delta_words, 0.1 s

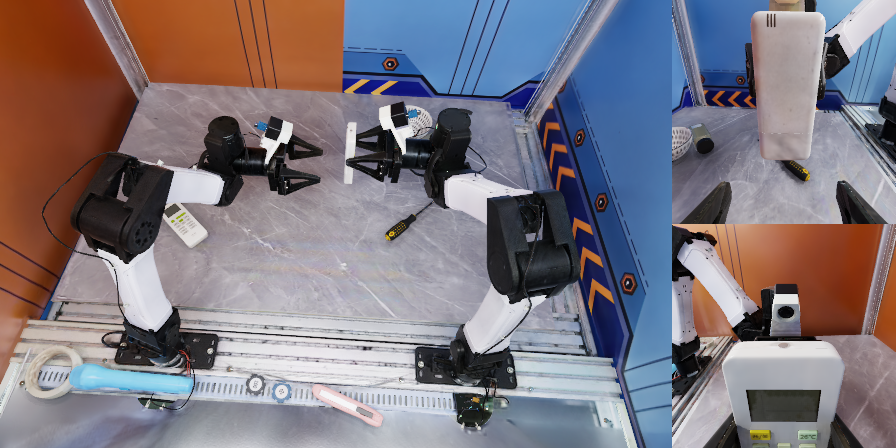R 44 590 508, -100 1 6, 6 2 100, 52. L -35 641 513, 100 1 -5, -5 -3 -100, 71. Camera 842, 1 86 50, 100 -1 0

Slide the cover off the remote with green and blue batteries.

R close 41 L right 24 down 4 near 3 tipaway 0 close 1
